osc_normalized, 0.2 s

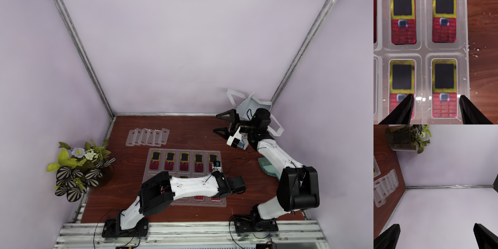R 349 -120 342, 11 99 -1, 2 1 100, 94. L 170 -118 84, 47 -6 -88, -10 -99 2, 60. Camera -127 56 903, 65 -5 -76, -4 -100 3

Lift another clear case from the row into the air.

[0.000, 0.000, 0.000, 0.000, 0.000, 0.000, -0.99, 0.142, 0.117, 0.006, 0.028, -0.009, -0.001, -0.47]
